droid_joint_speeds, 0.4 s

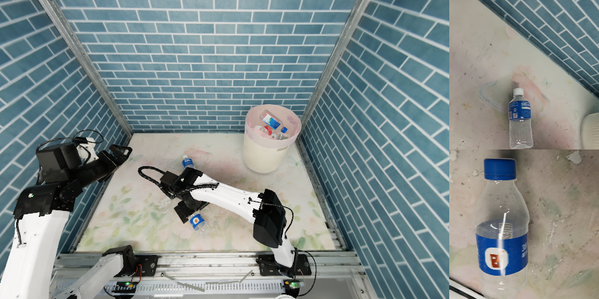R joints 64 116 109 -81 3 25, 179 46 133, 4 1 -100, 63 -77 2, 94. L joints 9 57 71 -47 17 -36, 298 306 326, 84 -15 -52, 25 -74 62, 94. Camera -55 -60 797, 64 -1 -77, -1 -100 1

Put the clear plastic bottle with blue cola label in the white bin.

[0.04, 0.06, 0.02, 0.00, -0.03, 0.09, 0.00, 0.00, 0.00, 0.00, 0.00, 0.00, 0.00, 0.01]
